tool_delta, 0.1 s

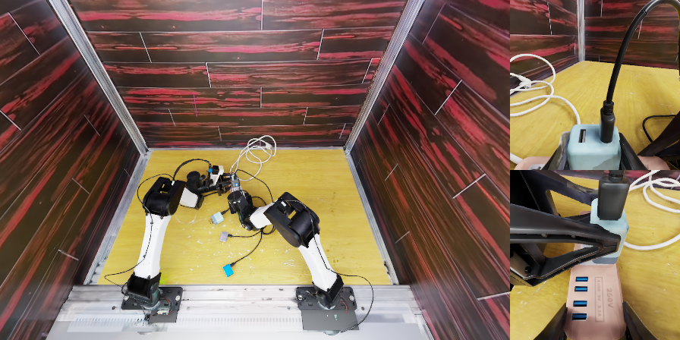R -90 863 541, -26 51 82, 95 -1 30, 48. L -106 821 608, 96 -1 28, 28 -3 -96, 41. Camera 891, -1 78 63, 100 1 0

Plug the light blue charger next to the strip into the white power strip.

R500500500500500500456 L470503498499496491459
